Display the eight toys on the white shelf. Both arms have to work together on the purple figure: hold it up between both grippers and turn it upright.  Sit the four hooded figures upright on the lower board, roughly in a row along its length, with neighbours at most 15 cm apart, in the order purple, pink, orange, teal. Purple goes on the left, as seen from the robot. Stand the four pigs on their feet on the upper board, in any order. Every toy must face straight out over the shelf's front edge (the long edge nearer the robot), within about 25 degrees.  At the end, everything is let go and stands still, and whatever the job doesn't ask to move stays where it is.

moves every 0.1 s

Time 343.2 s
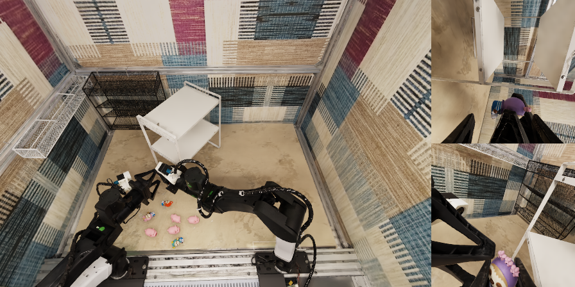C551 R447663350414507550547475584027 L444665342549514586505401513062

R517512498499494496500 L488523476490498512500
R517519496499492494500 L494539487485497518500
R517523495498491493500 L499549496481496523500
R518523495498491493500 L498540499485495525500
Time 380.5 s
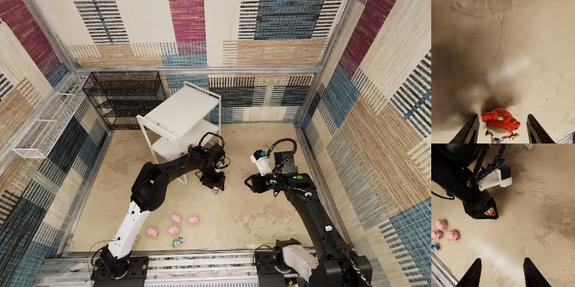C551 R535680345447574541582533546048 L503719356531594484588465467051

R501503500 L499499488495500501500
L499499488495500501500
L499499488495500501500
L499499488495500501500
L499499488495500501500
L500499489496500501500
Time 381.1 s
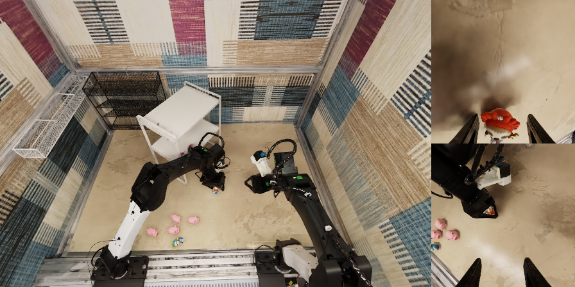C551 R535680345447575541582533546048 L503719356531594483588465468052

L500499490496500501500
L499499492497501501500
L499499494
hold
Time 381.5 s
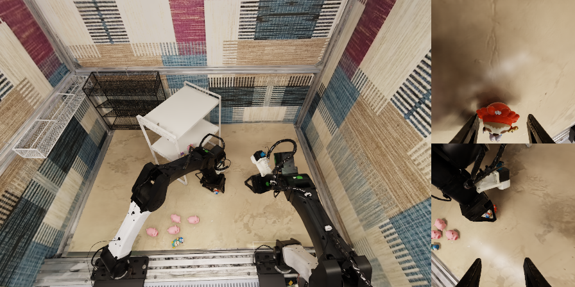C551 R535680345447575541582533546048 L503719353530593480588465469052

hold
L500499503
L500499503
L500499503
L500499503
L500499503
L500499503
L500499503
L500499503
R497502502498501499500 L496488504
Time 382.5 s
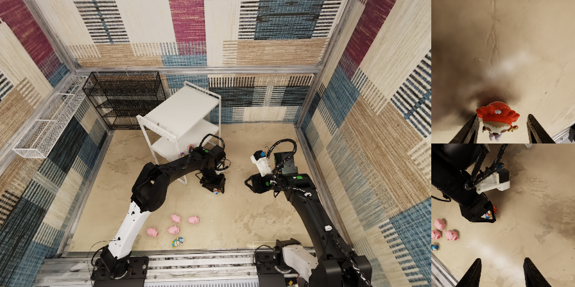C551 R535680346447574541582533546048 L503719353530593479588465469052

R494505503496502498500 L492476506502499500500
R492506505495503497500 L485465502505499500500
R491504506495503497500 L481454501509498500500
R492501507496504497500 L477446499512497499500
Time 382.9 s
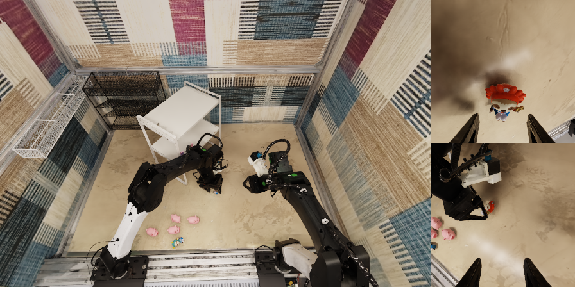C551 R533684346451579537584532543048 L498714351527594479589467469052

R492498510497505497500 L476444495514497498500
R490497511497505497500 L475450491515496498500
R489498511496505497500 L474457487515495499500
R491497510497505498500 L483468494513496499500
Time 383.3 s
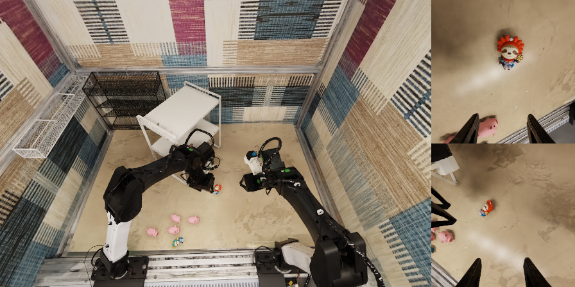C551 R531686347455583534587531539048 L489701345527595488590470469052

R491498509497505497500 L487468494513496496500
R490498509497506497500 L489468489513497495500
R488500509496506496500 L486465480513497494500
R491499508497505498500 L492467487513498494500
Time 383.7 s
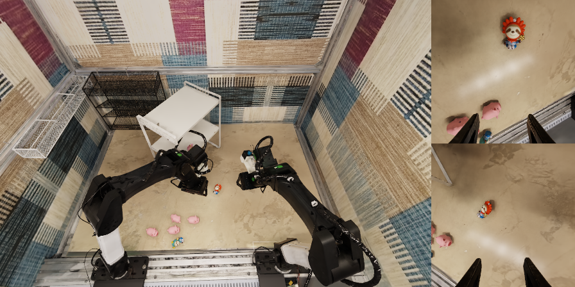C551 R528689349460586531589529535048 L484694338529596495590471468052

R491499508497506497500 L492464490514497492500
R489500508496506497500 L488466491514496491500
R485501509495506496500 L482465486514496490500
R489500507496505497500 L488468492513496491500
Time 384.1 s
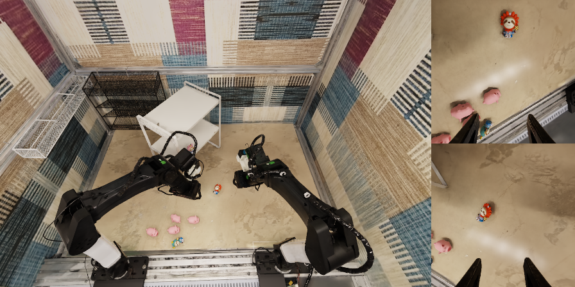C551 R524691351464589528591528530048 L478685332535594504589468467052

R491502505496506497500 L486466501514495491500
R491503504495507496500 L481468507515493491500
R487505504494507495500 L472469508515490491500
R489503503495506496500 L478472510513491492500
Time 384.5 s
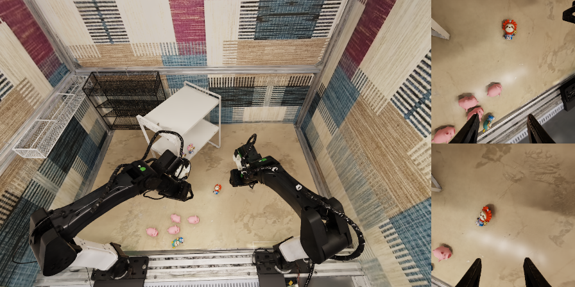C551 R521693353468591526593525525048 L471678330541590515588465468052

R491505501495507496500 L478472518515490492500
R491506501494507495500 L476475524514489493500
R488508502493507494500 L470477527515487493500
R486509501492508494500 L468472530517486492500
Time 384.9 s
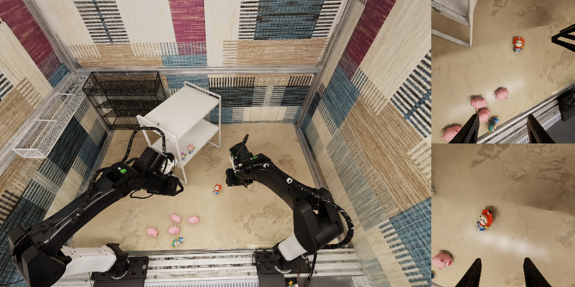C551 R517697354473594523595522520048 L462672334543586527590463476052

R486509499492508493500 L470470531519487491500
R488508498493508493500 L472471532519488492500
R488508498493509493500 L473472533519489492500
R489509497493509493500 L473472534519489492500
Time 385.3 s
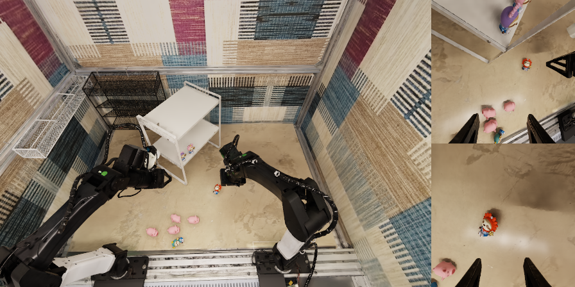C551 R512700354480596519597518513048 L451667341542580543591460486052

R490509497493509493500 L474471532519490492500
R490508496493509493500 L473468531521491492500
R490508496493509492500 L472466530522491492500
R491507496493508492500 L472466529522492493500
